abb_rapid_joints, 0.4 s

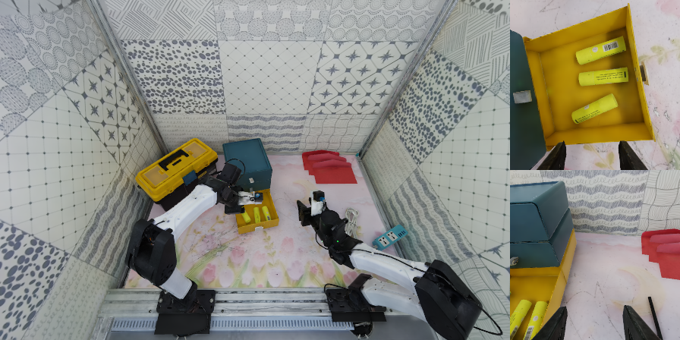R joints 36 65 20 30 20 9, 316 -143 176, 93 27 -26, 25 -96 -8, 46. L joints -28 91 72 -49 10 63, 316 109 151, 23 -35 -91, -97 -2 -24, 43. Camera -110 63 901, 63 -1 -77, -1 -100 0
T_ROB_R: MoveAbsJ [35.8,64.5,19.9,29.5,19.6,9.5], vmax, fine, tool0;
T_ROB_R: g_MoveTo 46.4;
T_ROB_L: MoveAbsJ [-27.6,90.5,72.0,-48.5,10.2,63.1], vmax, fine, tool0;
T_ROB_L: g_MoveTo 43.0;

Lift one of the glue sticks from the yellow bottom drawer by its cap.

T_ROB_R: MoveAbsJ [11.1,66.3,26.1,24.9,-16.5,-3.7], vmax, fine, tool0;
T_ROB_R: g_MoveTo 45.6;
T_ROB_L: MoveAbsJ [-30.8,95.0,75.2,-50.9,4.5,74.7], vmax, fine, tool0;
T_ROB_L: g_MoveTo 42.4;
